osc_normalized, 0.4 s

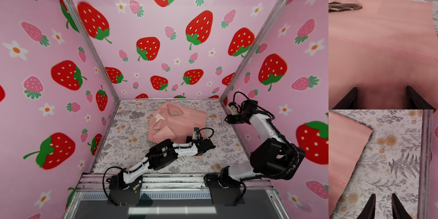R 362 -416 168, 48 5 -88, 8 -100 -1, 26. L 291 -168 32, 80 -7 -60, -9 -100 -1, 73. Camera -52 63 799, 64 0 -77, -1 -100 0

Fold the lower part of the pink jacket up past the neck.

[0.000, 0.000, 0.000, 0.000, 0.000, 0.000, 0.42, -0.003, -0.002, 0.001, -0.005, -0.001, -0.006, -0.21]
